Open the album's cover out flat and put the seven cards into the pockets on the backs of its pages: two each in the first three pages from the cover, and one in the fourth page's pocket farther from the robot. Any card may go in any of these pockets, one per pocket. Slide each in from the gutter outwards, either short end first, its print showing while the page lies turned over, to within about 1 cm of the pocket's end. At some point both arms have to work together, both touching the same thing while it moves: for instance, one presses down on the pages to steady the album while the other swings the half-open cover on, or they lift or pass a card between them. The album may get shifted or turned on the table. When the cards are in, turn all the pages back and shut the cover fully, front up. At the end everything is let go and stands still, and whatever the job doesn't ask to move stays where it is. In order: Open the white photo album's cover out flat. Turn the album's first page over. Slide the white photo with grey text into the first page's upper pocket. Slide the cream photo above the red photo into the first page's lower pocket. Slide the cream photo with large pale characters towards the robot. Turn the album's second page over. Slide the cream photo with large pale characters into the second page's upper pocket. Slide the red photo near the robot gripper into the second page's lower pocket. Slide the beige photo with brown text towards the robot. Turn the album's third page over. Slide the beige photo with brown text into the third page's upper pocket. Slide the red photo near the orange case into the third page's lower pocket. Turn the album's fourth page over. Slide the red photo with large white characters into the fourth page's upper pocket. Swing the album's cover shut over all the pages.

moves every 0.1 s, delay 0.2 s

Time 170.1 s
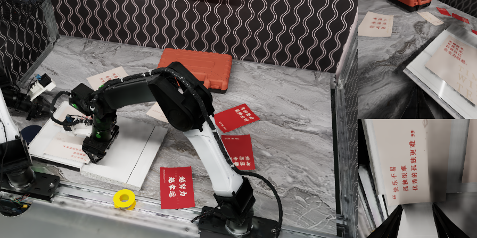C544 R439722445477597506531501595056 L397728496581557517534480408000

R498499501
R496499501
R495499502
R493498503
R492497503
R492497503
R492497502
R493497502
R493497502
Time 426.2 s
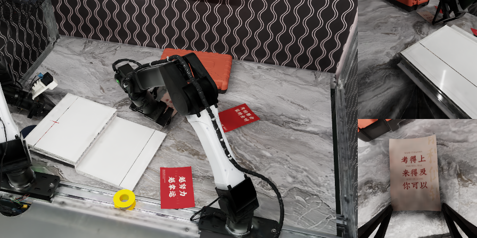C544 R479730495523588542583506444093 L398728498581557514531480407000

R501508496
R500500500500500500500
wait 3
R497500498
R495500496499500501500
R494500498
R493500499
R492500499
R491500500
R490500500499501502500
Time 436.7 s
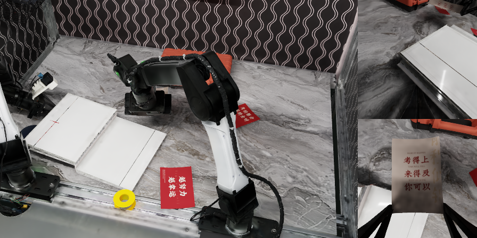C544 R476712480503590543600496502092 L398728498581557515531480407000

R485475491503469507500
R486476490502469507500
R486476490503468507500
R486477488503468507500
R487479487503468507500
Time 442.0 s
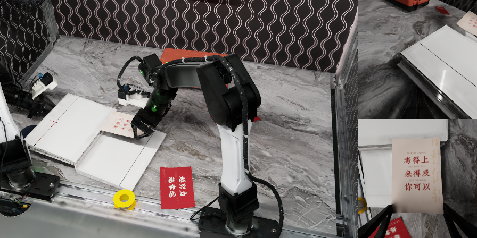C544 R471712463461591510539506592092 L398728498581557515531480407000

R493502507
R493502506
R494502506
R494502506
R495502505
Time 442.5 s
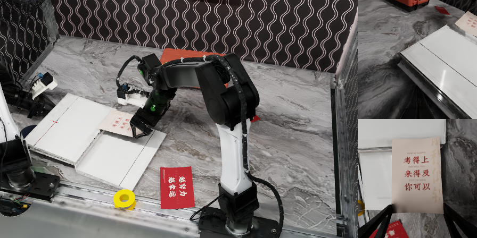C544 R470712464460591511539506592092 L398728498581557515531480407000

R497501503
R498500502
hold
hold
hold
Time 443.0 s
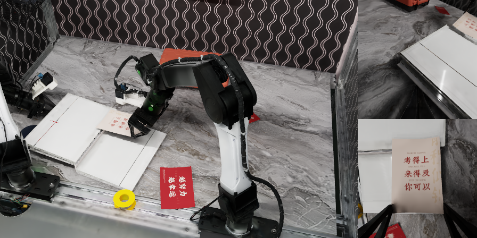C544 R469713465460591512539505592092 L398728498581557515531480407000

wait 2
R500503499
R500505499
R500507499499500499500
R501509498
R501508497
R502506497
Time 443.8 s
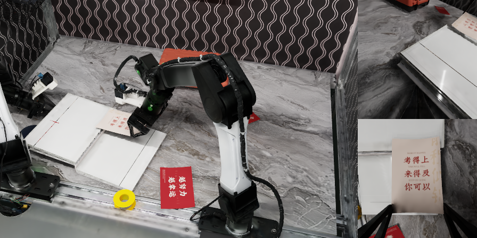C544 R468714466461591512539505592092 L398728498581557515531480407000

R502504497
R502504497
R503505496
R503505496
R503505496
R502504497
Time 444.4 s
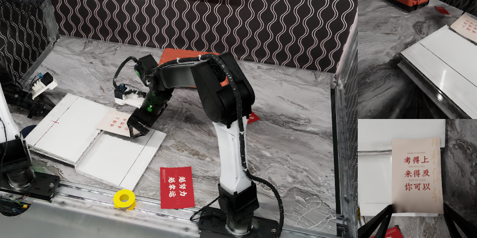C544 R468714466460591512539505592092 L398728498581557515531480407000

R502502498
R502502497
R502502497
R502501497
R502501498
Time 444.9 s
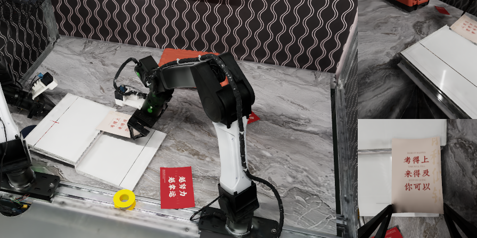C544 R468715466460591512539505592092 L398728498581557515531480407000

R502500498
R502500498
R501500498
hold
R500500499
R498501500499500499500
R496501500
R494502501
R491501504
R490501506
R489499507
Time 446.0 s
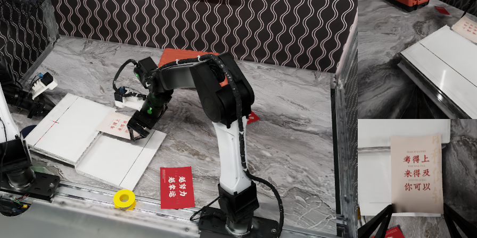C544 R468716465462592511539506592092 L398728498581557515531480407000

R488499508
R487498509
R487498509
R487498510
R487498510
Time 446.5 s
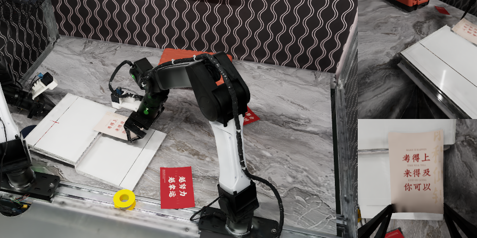C544 R465717465463592509539507592092 L398728498581557515531480407000

R485497512
R482496513503500502500
R480495514504500503500
R478493515505500504500
R478491515506500506500
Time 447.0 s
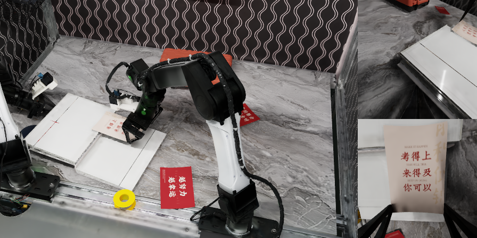C544 R465719465467594506540508591092 L398728498581557515531481407000

R479490516506499507500
R479489516506499507500
R479488516506499507500
R479488516507499508500
R479488516507499508500
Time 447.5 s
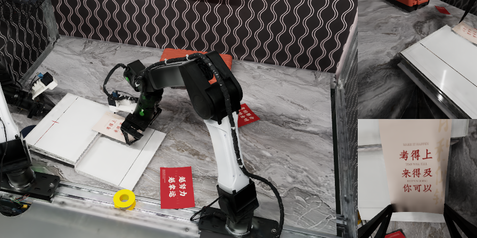C544 R465720464469595506541508591092 L397728498581557515531481407000

R482489514506499507500
R492495508503499504500
R500501502
R504504499
R505504498
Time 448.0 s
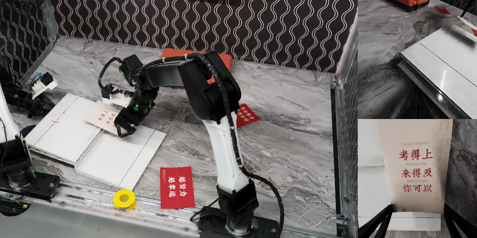C544 R458716469461591512539504592092 L397728498581557515531481407000

R505504497
R504503497498500498508
R504503497
R503503497
R500500500500500500508
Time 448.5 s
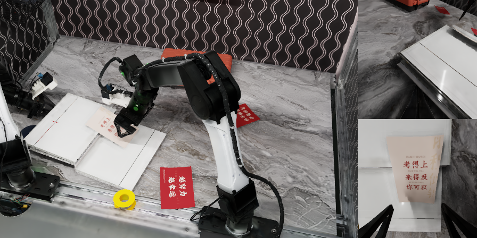C544 R458716469461592512539505592088 L398728498581557515531481407000

R500500500
hold
R500500500500500500508
hold
hold
